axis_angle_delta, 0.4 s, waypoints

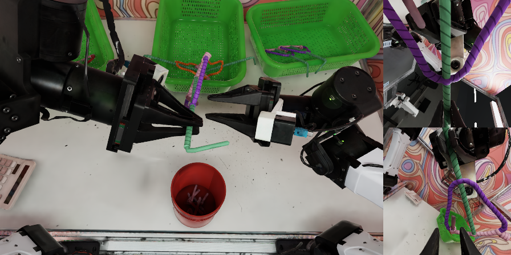R 208 -37 321, 3 100 8, 70 -8 71, 26. L 140 6 394, -16 -94 -28, 42 -33 85, 7. Camera -16 15 690, 45 -3 -89, -1 -100 3

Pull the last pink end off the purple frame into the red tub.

right position: 0.4 2.2 0.7; rotation: 0.63 -0.24 -0.74 2.1; gripper: 2.6
left position: 0.0 0.0 0.0; gripper: 0.4
